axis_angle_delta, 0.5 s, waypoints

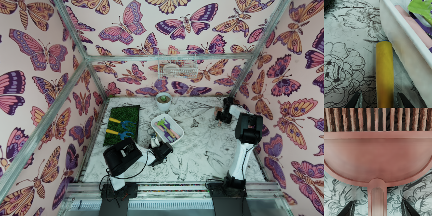R 471 -404 15, 24 -10 -97, -39 -92 -1, 53. L 287 108 19, 80 13 -58, 22 -97 8, 39. Camera -121 56 905, 63 1 -77, -1 -100 -1

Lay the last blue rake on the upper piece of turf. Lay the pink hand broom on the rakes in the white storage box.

right position: 0.1 0.0 -0.1; rotation: -0.22 -0.98 -0.03 0.3; gripper: 5.4
left position: 0.7 -0.6 0.0; rotation: -0.94 0.13 -0.33 1.9; gripper: 3.8
